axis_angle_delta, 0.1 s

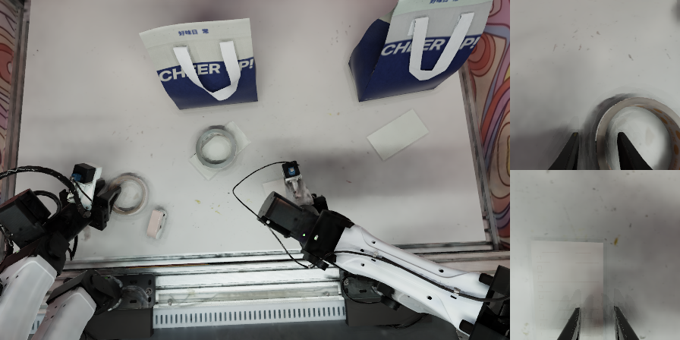R 172 -121 26, 36 2 -93, 23 -97 7, 31. L 230 313 25, 64 -31 -71, -43 -90 2, 39. Camera 128 -26 773, 17 0 -99, -4 -100 -1

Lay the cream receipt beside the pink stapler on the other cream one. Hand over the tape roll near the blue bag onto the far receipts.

right position: -0.4 -0.4 -1.7; rotation: -0.01 0.91 0.42 1.2; gripper: 3.2
left position: 0.1 -0.2 -0.8; rotation: 0.55 -0.80 0.24 0.8; gripper: 4.0
